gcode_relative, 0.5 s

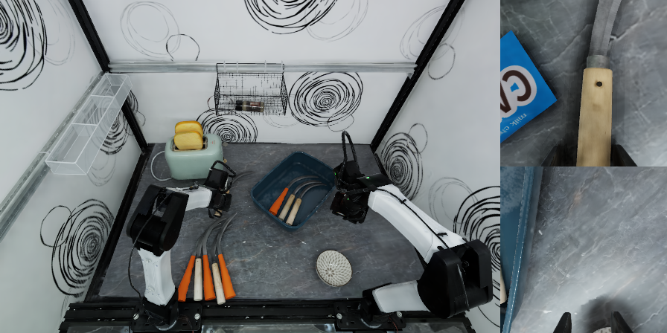R 276 -262 148, 24 -13 -96, -50 -87 -1, 31. L 408 170 14, 46 -9 -88, -21 -98 -1, 39. Camera -132 68 872, 65 -2 -76, -1 -100 1

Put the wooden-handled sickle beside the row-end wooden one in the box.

T1 G91 G1 X0.0 Y0.0 Z0.0 A0.0 B0.0 C0.0 S31.3
T2 G91 G1 X-0.2 Y-0.1 Z-0.4 A0.0 B-0.3 C0.0 S39.5
